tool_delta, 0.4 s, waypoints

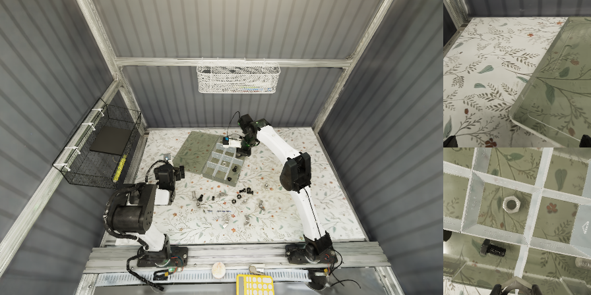R 89 765 582, -34 94 8, 12 -4 99, 22. L -265 797 523, -20 42 89, 98 9 18, 94. Camera 877, 0 77 64, 100 0 0

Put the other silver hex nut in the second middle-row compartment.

R558501532479496516478 L500500500500500500500
